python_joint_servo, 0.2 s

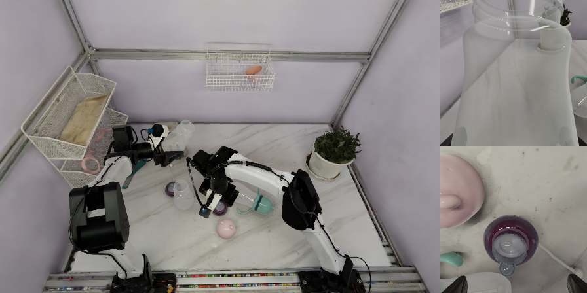R joints 53 132 120 -76 0 -98, 271 62 77, 1 1 -100, 48 88 2, 85. L joints 10 95 63 -4 71 42, 407 214 234, 41 -89 -19, -91 -39 -15, 78. Camera -143 82 870, 65 -3 -76, -2 -100 2
right.servo_j([0.921, 2.304, 2.088, -1.328, 0.004, -1.711])
right.gripper.move(0.085)
left.servo_j([0.169, 1.652, 1.108, -0.070, 1.247, 0.737])
left.gripper.move(0.078)

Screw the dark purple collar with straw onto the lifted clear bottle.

right.servo_j([0.924, 2.304, 2.080, -1.345, 0.004, -1.706])
right.gripper.move(0.086)
left.servo_j([0.169, 1.652, 1.108, -0.069, 1.247, 0.737])
left.gripper.move(0.037)
